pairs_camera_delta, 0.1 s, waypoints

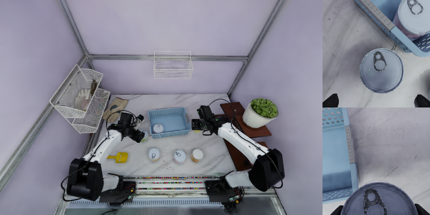R 252 111 861, 1 11 99, 100 1 -1, 74. L -155 165 866, 28 24 93, 81 47 -36, 87. Camera 892, 1 -63 -77

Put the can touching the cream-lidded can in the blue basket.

R: position x=-34 y=-48 z=+17 rotation rx=+3.0 ry=+1.7 rz=+2.4 grip=-14 | L: position x=+8 y=-4 z=+0 rotation rx=+1.3 ry=+3.8 rz=+1.3 grip=+1
